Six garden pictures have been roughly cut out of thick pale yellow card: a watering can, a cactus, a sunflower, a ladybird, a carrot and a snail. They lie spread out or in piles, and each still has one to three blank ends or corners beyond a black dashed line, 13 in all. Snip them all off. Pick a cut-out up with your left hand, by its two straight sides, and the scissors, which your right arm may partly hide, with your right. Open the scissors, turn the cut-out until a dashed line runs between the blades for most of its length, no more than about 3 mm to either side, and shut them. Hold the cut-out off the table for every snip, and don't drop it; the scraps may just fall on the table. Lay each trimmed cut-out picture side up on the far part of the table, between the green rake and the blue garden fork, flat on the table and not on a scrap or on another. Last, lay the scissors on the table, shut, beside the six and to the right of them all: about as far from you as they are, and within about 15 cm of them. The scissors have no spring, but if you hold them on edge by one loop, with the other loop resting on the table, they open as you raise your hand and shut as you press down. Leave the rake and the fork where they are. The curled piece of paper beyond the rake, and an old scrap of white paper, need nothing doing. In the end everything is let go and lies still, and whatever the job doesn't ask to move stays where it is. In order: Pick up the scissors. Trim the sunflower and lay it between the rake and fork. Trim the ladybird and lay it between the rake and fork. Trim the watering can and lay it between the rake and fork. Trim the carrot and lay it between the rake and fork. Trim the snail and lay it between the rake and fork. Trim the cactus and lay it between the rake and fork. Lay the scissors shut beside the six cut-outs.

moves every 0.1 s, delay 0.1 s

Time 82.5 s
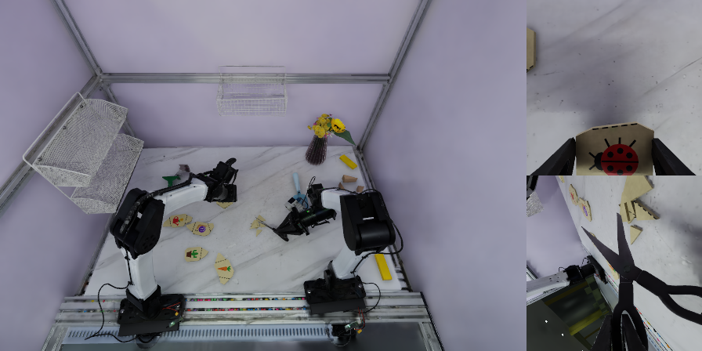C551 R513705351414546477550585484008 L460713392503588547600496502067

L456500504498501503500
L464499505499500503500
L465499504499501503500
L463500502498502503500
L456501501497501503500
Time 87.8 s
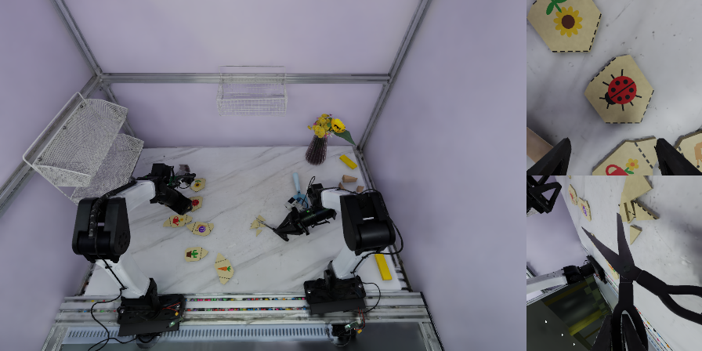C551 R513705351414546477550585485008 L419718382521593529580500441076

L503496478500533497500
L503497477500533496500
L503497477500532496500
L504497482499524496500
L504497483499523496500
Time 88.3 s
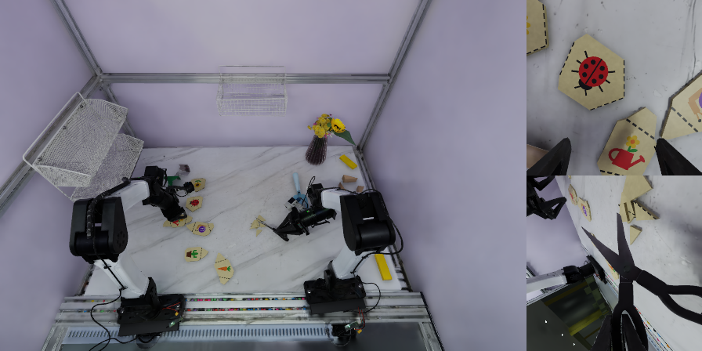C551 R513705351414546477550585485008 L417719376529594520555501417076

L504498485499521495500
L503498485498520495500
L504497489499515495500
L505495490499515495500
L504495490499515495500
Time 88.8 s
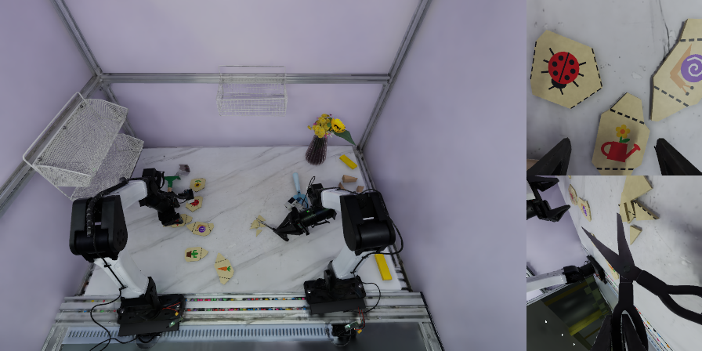C551 R513705351414546477550585485008 L416720372532594513536500407076

L503496489499516495500
L503496489498515495500
L504495491498511495500
L505494494499508495500
L505493495499504495500
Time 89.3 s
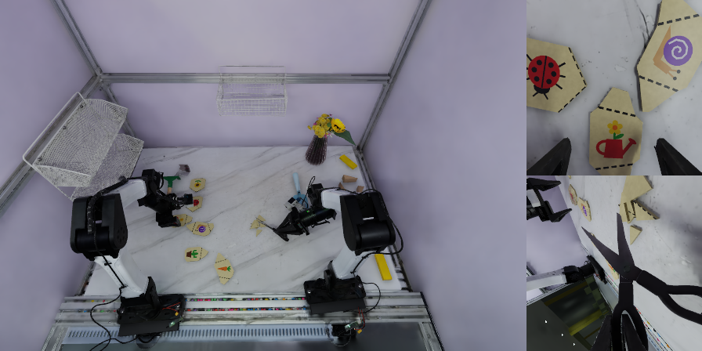C551 R513705351414546477550585485008 L415721369533594507522500402076

L505493496498503494500
L505493496498502494500
L505493496498501494500
L505495496499501495500
L504497497499501497500
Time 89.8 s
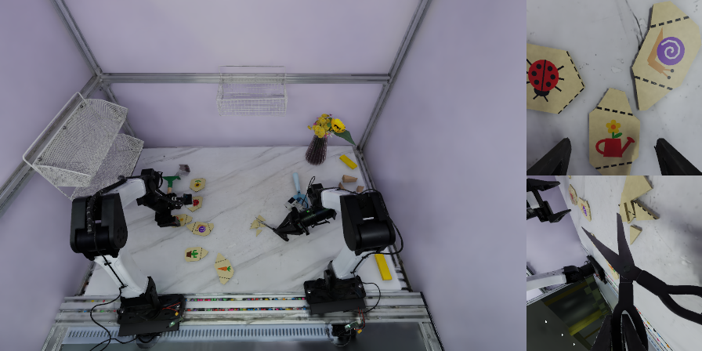C551 R513705351414546477550585485008 L416720369536593506519499402076

L503498498
L501498500
hold
hold
hold
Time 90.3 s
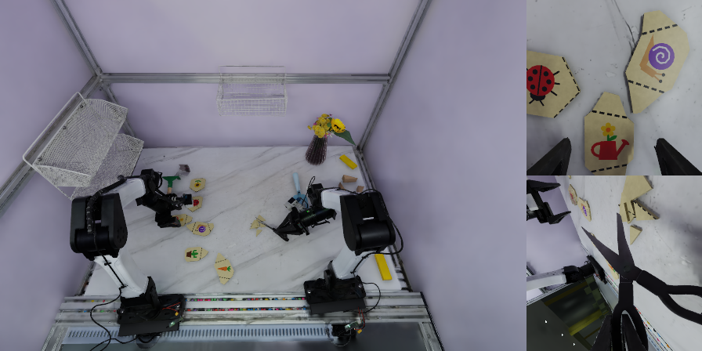C551 R513705351414546477550585485008 L417719368538592505519497402076

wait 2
L496504502
L491508503501500503500
L492508503
L493511503
L494514502
L494514501
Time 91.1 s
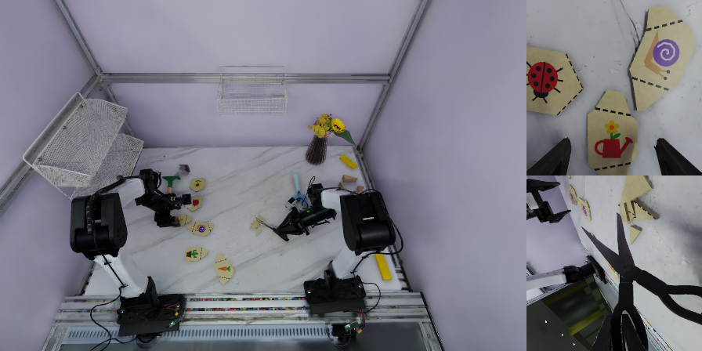C551 R513705351414546477550585485008 L416720369538592506519499402076

L494515500
L495516498
L496515497
L496515496
L496515496
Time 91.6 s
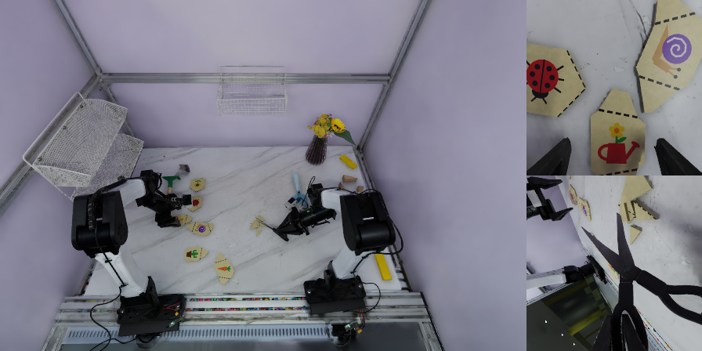C551 R513705351414546477550585485008 L415722370538592507518500402076

L496515496
L496515495
L496513496
L496512496
L496511496
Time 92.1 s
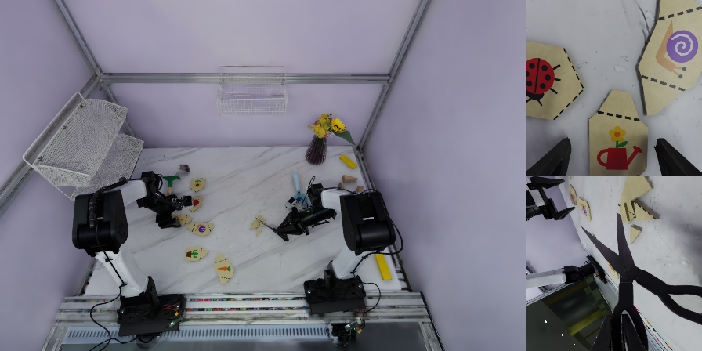C551 R513705351414546477550585485008 L415724370538592507518500402076

L496510495
L496510494
L496510494
L497508496
L498505498
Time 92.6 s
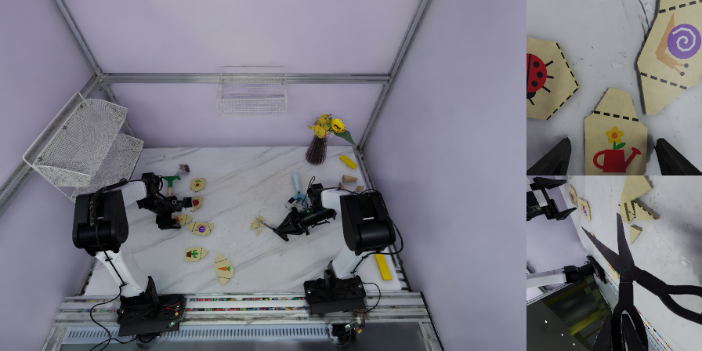C551 R513705351414546477550585485008 L415726369537593506518499402076

hold
hold
hold
hold
L500500499500500500495
L500500499500500500495
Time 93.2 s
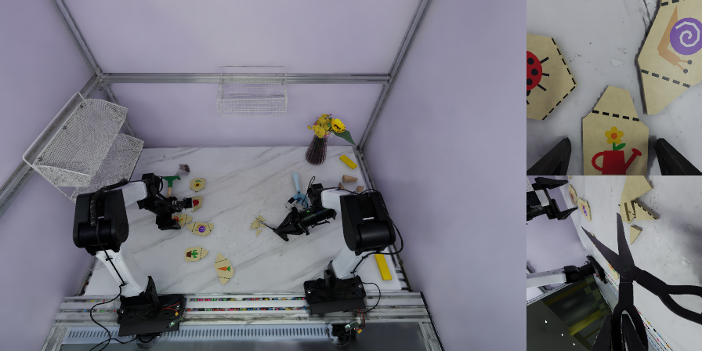C551 R513705351414546477550585485008 L414726369536593506518499402075

L500500498499500500490
L500500497499500500490
L500500497499500500490
L500500497499500500490
L500500497499500500490
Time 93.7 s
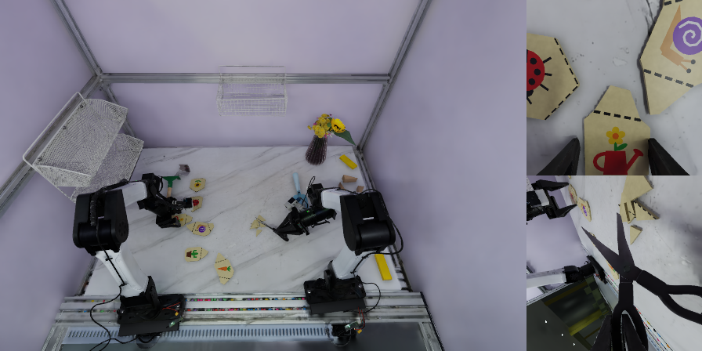C551 R513705351414546477550585485008 L414727370536593507518500402058

L500500498499500500490
L500500498499500500490
L500500497499500500495
L500500498499500500495
L500494498499500500495
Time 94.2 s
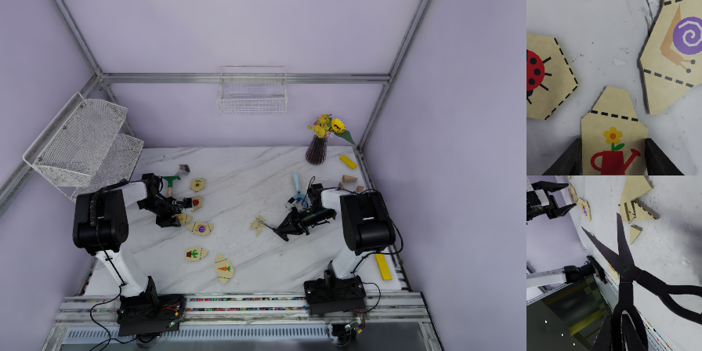C551 R513705351414546477550585485008 L414727370536593507518500402055

L500488498499500500505
L500479498
L500471501
L502463506
L505458511505498499500
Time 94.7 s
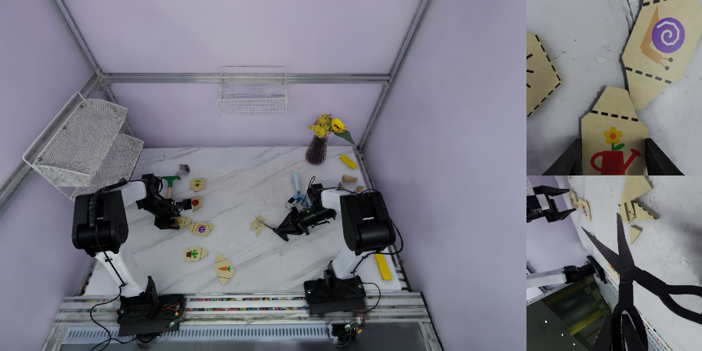C551 R513705351414546477550585485008 L414724366535593501518494402055

L520465506506492497500
L533475501505486495500
L535483499504486495500
L540488502505483493500
L542489507508480492500
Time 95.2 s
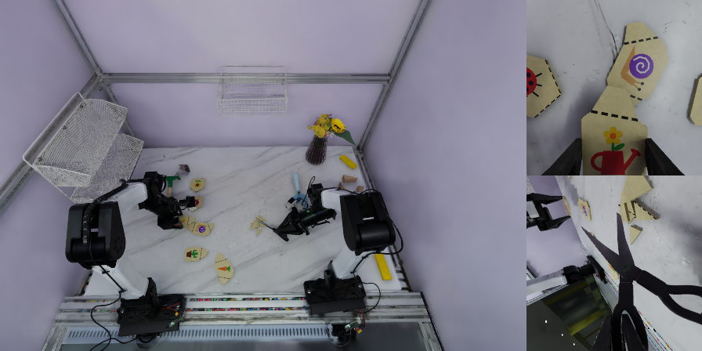C551 R513705351414546477550585485008 L421717362535594504527494404055

L539488509509482492500
L542485512510480491500
L543485514511478490500
L540486514510480491500
L541485513510479491500
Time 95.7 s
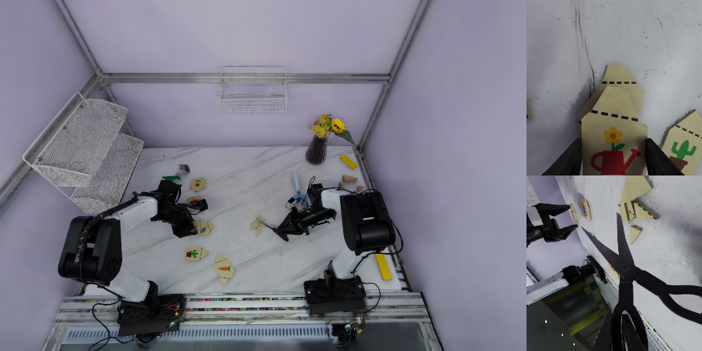C551 R513705351414546477550585485008 L435718356537592512546493411055

L543484516511477491500
L539484515512480492500
L541483515512478492500
L543482516513476491500
L541482516513479491500
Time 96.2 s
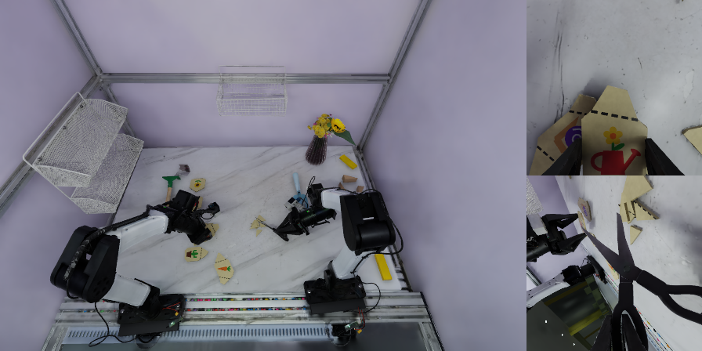C551 R513705351414546477550585485008 L449720352535591522563495422055

L542481515513477490500
L544480516514475489500
L542479515513478489500
L545480515513477489500
L546482516512476489500
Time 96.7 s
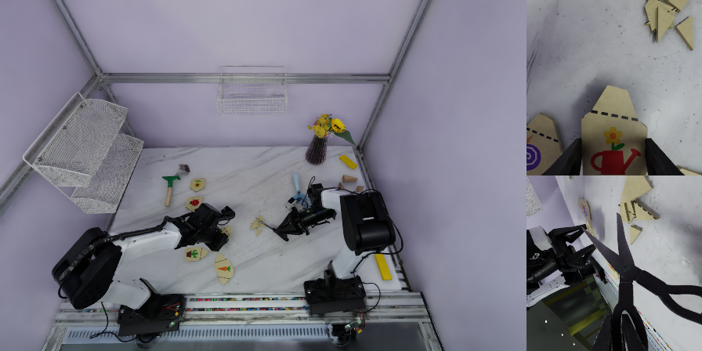C551 R513705351414546477550585485008 L463720349531588535577498436055

L546483515512478490500
L550479525512482489500
L553476535512485488500
L552476537511488488500
L549478532510492489500
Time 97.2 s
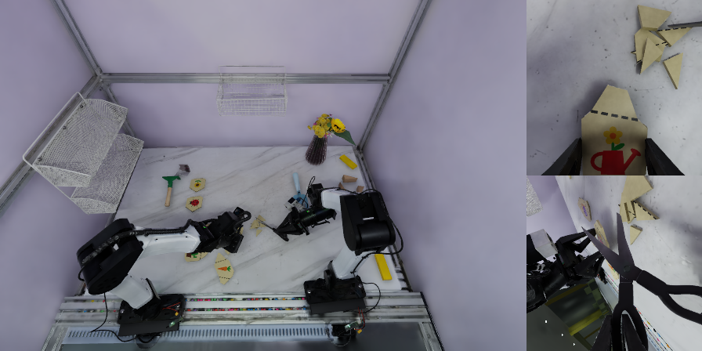C551 R513705351414546477550585485008 L475722351524587544587501451055

L544478526509495490500
L541480522508497491500
L534480518507498492500
L531481514506498492500
L529481510506498493500
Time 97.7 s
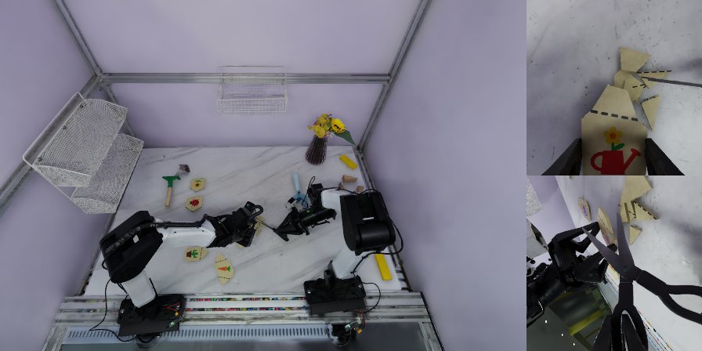C551 R513705351414546477550585485008 L485721356524585547589500455055

L529483508506499493500
L528483507506499493500
L523484508505499494500
L523483509505498493500
L524483508505498493500
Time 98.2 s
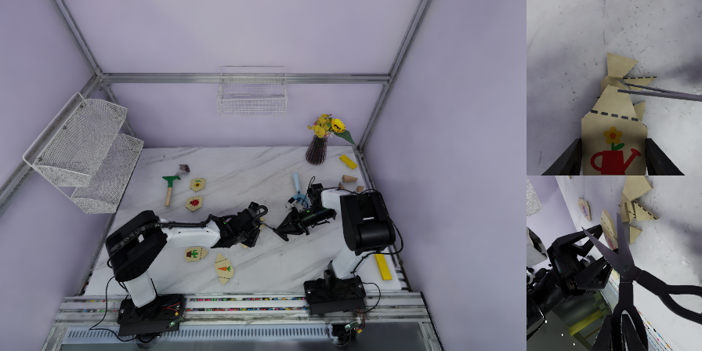C551 R513705351414546477550585485008 L489721355524584548589500455055

L526483506505499493500
L525484506505499494500
L522484508505499494500
L519484509506499494500
L518484509506499494500
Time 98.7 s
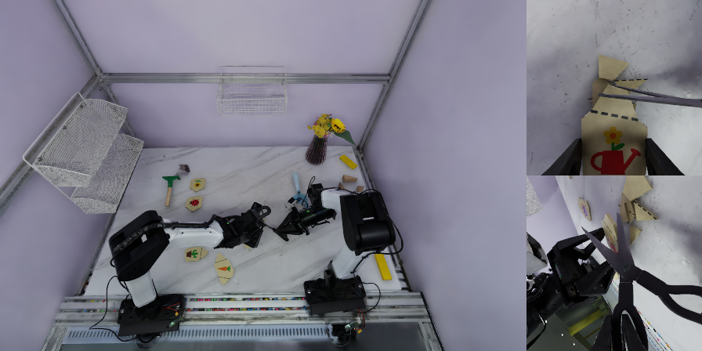C551 R513705351414546477550585485008 L491720355524584548589500455055

L518484509505499494500
L518484509505499493500
L516486508505499494500
L511490506504499495500
L507494504502500497500
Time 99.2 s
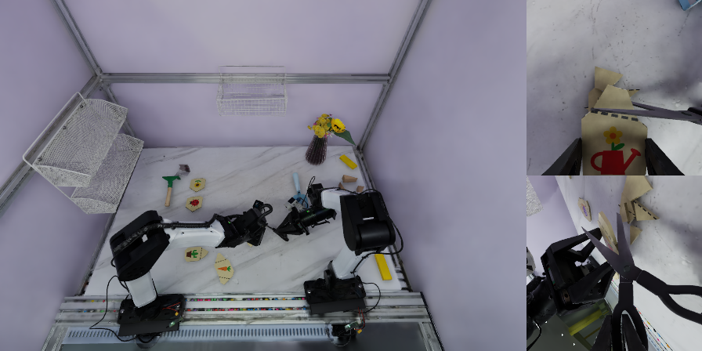C551 R513705351414546477550585485008 L494718356526582551590499456055

L504497503
L502498502
hold
hold
hold
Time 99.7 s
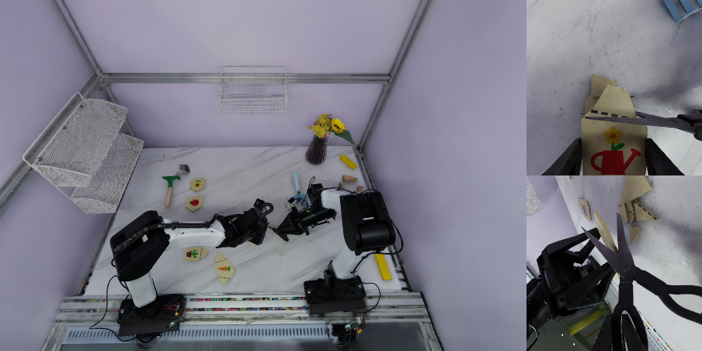C551 R513705351414546477550585485008 L496716357528580552590497456055

R501503499504499506493
R502506498508498511493
R503510497511497516493
R503514496513497518493
R503513496515497520493
R503511496517497521493
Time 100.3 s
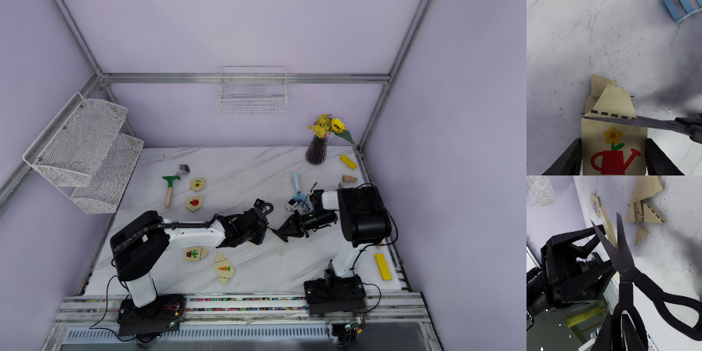C551 R514707350409536478538592494008 L496716357528580552590497456055

R502514497513497514493
R501518496509497506493
R501520497506497499493
R501522497503497497493
R501513497501499498493
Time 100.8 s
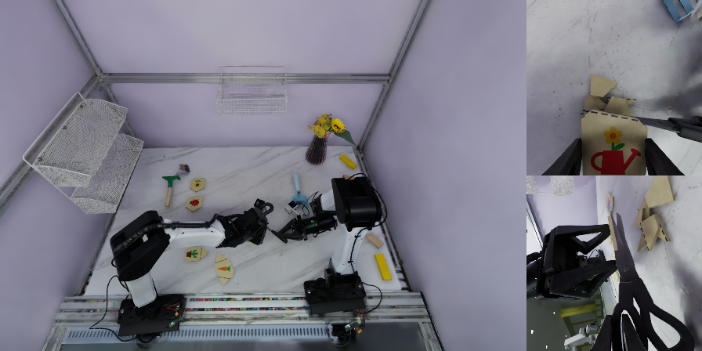C551 R514711350406525479524597507008 L496716357528581552590497456055

R500505496499499499493
R500497496500500500493
R500490497500500503493
R501488497496501498493
R501487496491502493493
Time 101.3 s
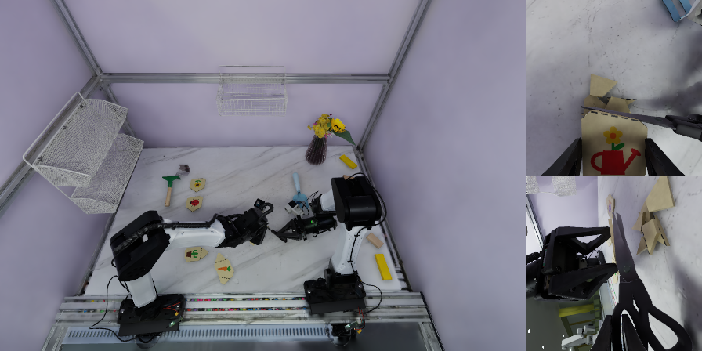C551 R514711351405524480523597509008 L496716357528581552590497456055

R501486497486503486493 L490501502
R501490496482503480493 L480503504
R502495495479503478493 L467504509
R503498496478504478493 L459501514
R503500498480504480493 L465495517502501498500
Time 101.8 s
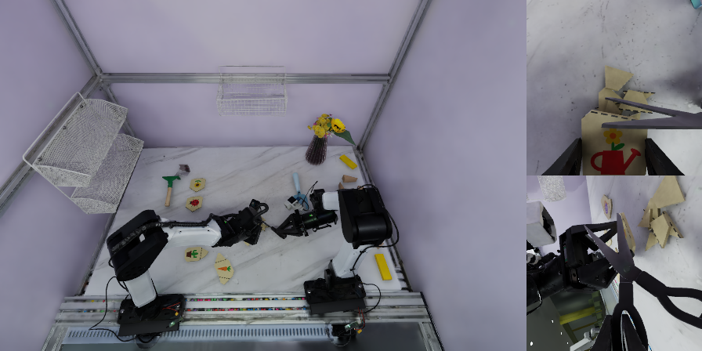C551 R513704351409535479536593499008 L488719358526583550590498457055

R504503497485503485493 L480490526503507498500
R504505497490502489493 L492488533502513500500
R504505496493502492493 L497487539502516501500
R503504497495501494493 L505486543501519503500
R503503497497500495493 L509492540500521505500
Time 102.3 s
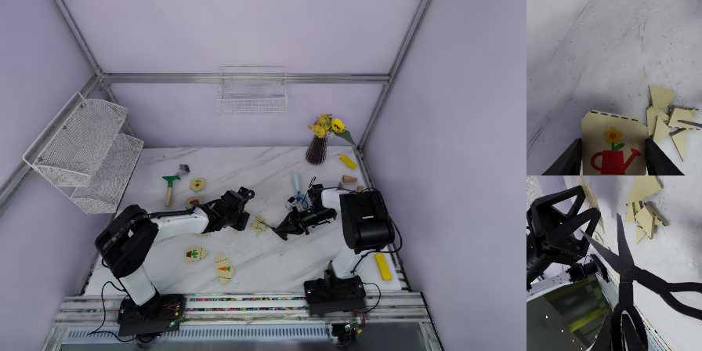C551 R513704351413543477547587486008 L480715372529581550587499451055

R503504498498500496493 L509497531498521507500
R502503498499500497493 L515498525497522507500
R502502500 L521498521496523508500
L525500508496519506500
L523503494496513505500
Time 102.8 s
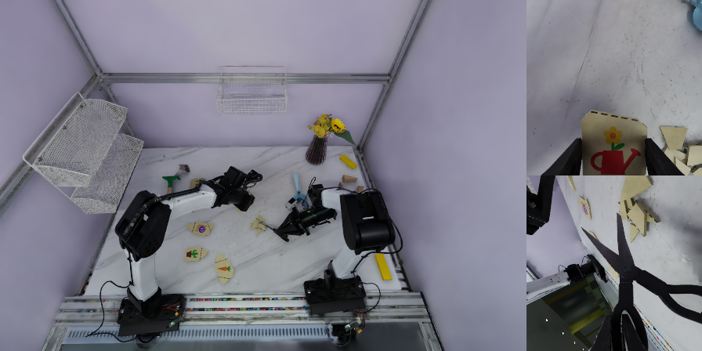C551 R514705351414546476550585484008 L486711388535582544574505433055

L517508480496508504500
L519510476496505503500
L526509472497503502500
L527509471
L521508477
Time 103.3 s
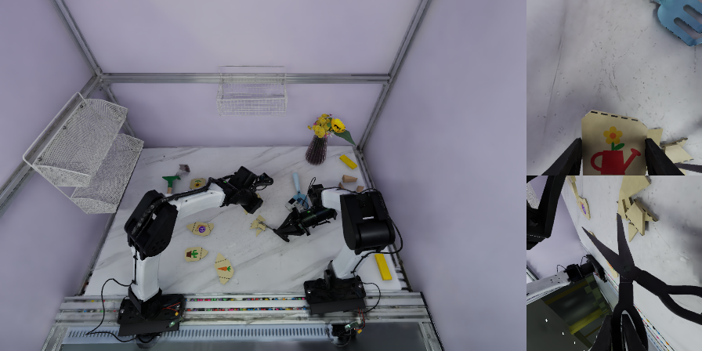C551 R514705350415546476550585484008 L495711382537585538566505425055

L516508480
L511508483499496501500
L509509484499496501500
L507509487499497501500
L504509488499497501500
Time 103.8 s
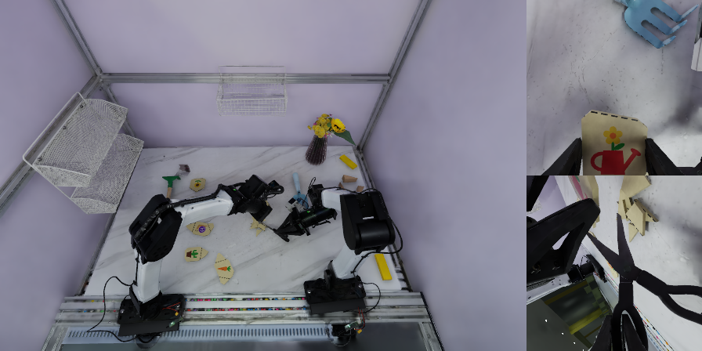C551 R514705351415546476550585484008 L503711375537585538565505424055

L502509490499497501500
L503509489
L504508488
L502507491
L502508492
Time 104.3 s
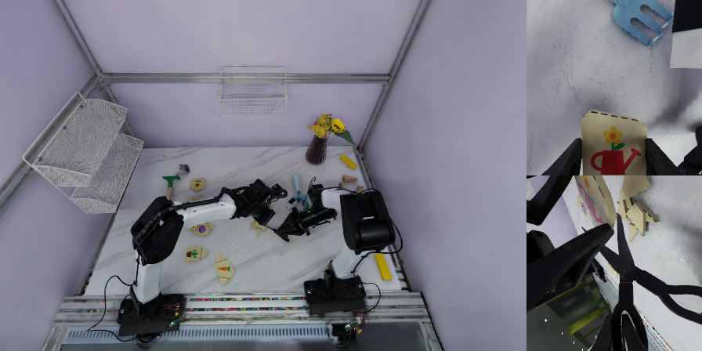C551 R514705351415546476550585485008 L505712371537585538566505425055

L502507493
L503506491
L503506492
L501506494
L499506496
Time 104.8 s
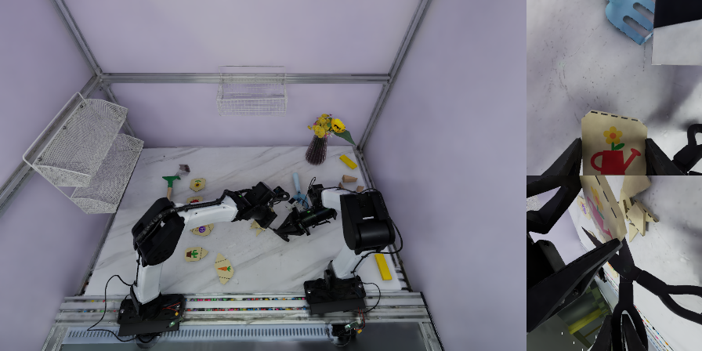C551 R514705351415546476550585485008 L506712369536585538566505425055

L498506497
L499506497
L499505498
L500504498
L500502499
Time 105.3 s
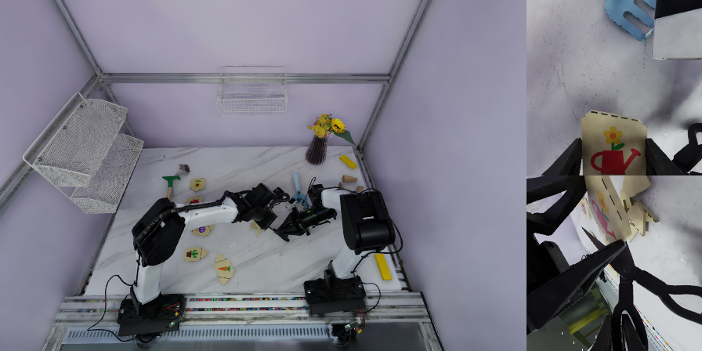C551 R514705351415546476550585485008 L506713368535586538566505425055

hold
hold
hold
hold
hold
